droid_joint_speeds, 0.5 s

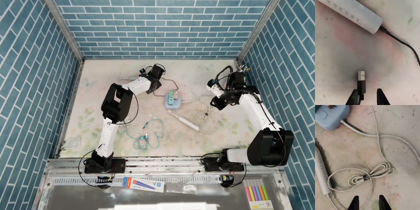R joints -1 78 60 -52 -15 -36, 296 -267 146, 34 25 -91, 61 -80 0, 25. L joints -31 130 97 -29 -15 -60, 482 63 35, 52 -2 -85, 46 -84 29, 25. Camera -157 50 930, 49 -2 -87, -2 -100 1

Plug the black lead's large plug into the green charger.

[0.00, 0.00, 0.00, 0.00, 0.00, 0.00, 0.74, 0.01, 0.06, 0.01, 0.02, 0.01, 0.00, 0.73]
